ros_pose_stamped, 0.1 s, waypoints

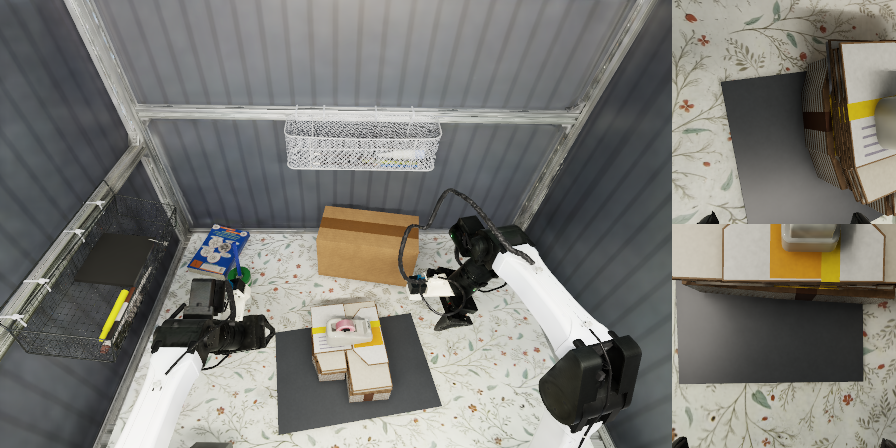R 317 -142 209, -8 42 -90, 99 16 -2, 84. L 252 252 180, 43 -36 -83, 2 -91 41, 60. Camera -84 62 902, 69 3 -72, 4 -100 0
right_pose: {position: {x: 0.3171, y: -0.1424, z: 0.2090}, orientation: {x: -0.634, y: -0.741, z: -0.137, w: 0.173}}
right_gripper: {position: 0.0843}
left_pose: {position: {x: 0.2523, y: 0.2522, z: 0.1804}, orientation: {x: 0.955, y: 0.054, z: 0.212, w: 0.201}}
left_gripper: {position: 0.0597}

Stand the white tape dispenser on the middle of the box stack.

finished: true
